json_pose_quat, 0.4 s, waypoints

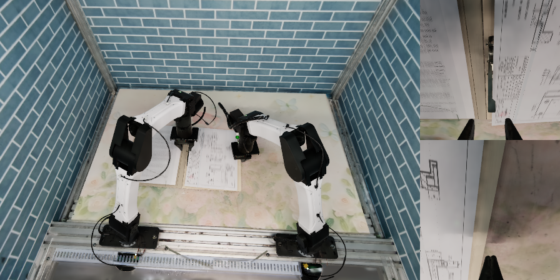R 327 -99 30, -2 -1 -100, 17 -99 0, 0. L 334 135 91, -13 1 -99, -1 -100 -1, 31. Camera -181 3 906, 56 4 -82, 5 -100 -1
{"right": {"position": [0.327, -0.099, 0.030], "rotation": [0.002, 0.996, 0.084, -0.009], "gripper": 0.000}, "left": {"position": [0.334, 0.135, 0.091], "rotation": [0.007, -0.998, 0.003, 0.064], "gripper": 0.031}}

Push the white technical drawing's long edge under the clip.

{"right": {"position": [0.330, -0.078, 0.035], "rotation": [0.005, 0.997, 0.082, -0.009], "gripper": 0.010}, "left": {"gripper": 0.030}}
